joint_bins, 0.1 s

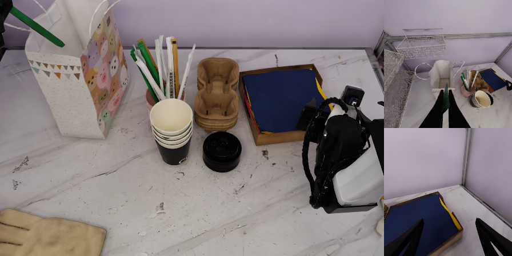R joints 4 104 25 70 22 6, 415 -334 117, 94 -31 -14, -31 -95 -4, 93. L joints -7 65 85 -40 3 1, 340 249 429, 93 -18 -32, -19 -98 1, 5. Camera -104 -30 722, 61 2 -79, 2 -100 -1

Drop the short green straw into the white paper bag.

128 128 128 128 128 128 255 131 129 128 129 130 128 8
